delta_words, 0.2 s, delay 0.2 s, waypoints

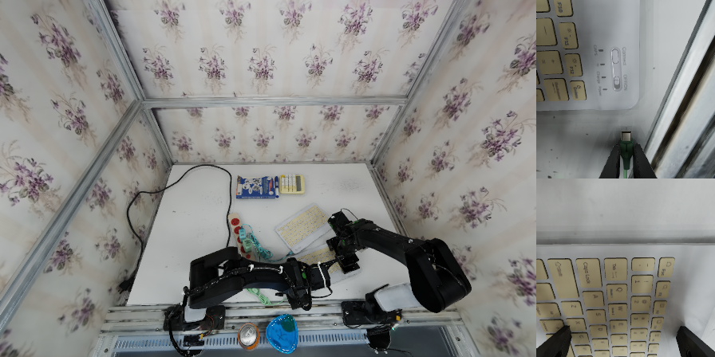R 292 873 326, 0 100 -2, 34 -2 -94, 90. L 110 875 198, 10 99 4, 32 1 -95, 9. Camera 892, 1 76 65, 100 -1 0

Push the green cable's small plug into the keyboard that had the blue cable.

R down 9 away 3 tipaway 1 ccw 1 L right 9 up 2 away 9 ccw 2 tipright 1 close 9
